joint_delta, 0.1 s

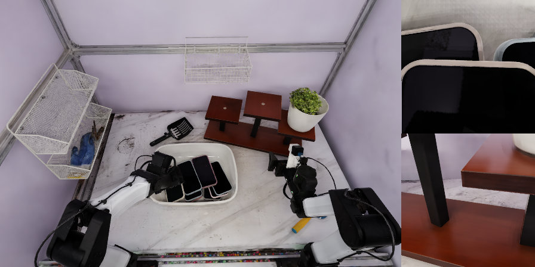R joints 2 89 17 64 0 3, 387 -284 125, 99 4 -16, 4 -100 -5, 89. L joints -23 83 45 -22 0 -42, 311 169 63, 45 -20 -87, 24 -91 33, 76. Camera -116 57 878, 64 -1 -77, -2 -100 0

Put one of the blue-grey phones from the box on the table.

L491437644322496508487
